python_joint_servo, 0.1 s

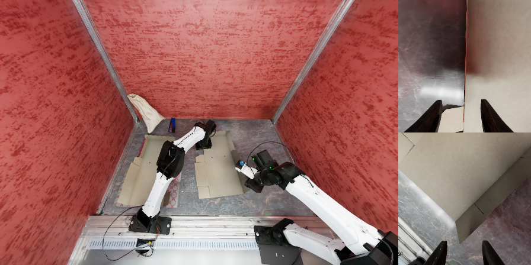R joints 30 70 57 -61 -5 -25, 206 -171 131, 19 20 -96, 82 -57 4, 40. L joints -30 137 121 -65 -6 -42, 443 73 41, 16 1 -99, 21 -98 2, 45. Camera -43 67 800, 63 4 -77, 8 -100 1
right.servo_j([0.525, 1.217, 0.987, -1.071, -0.087, -0.438])
right.gripper.move(0.040)
left.servo_j([-0.518, 2.391, 2.104, -1.138, -0.100, -0.725])
left.gripper.move(0.045)

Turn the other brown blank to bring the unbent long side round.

right.servo_j([0.580, 1.156, 0.959, -1.017, 0.025, -0.510])
left.servo_j([-0.506, 2.390, 2.066, -1.081, -0.103, -0.708])
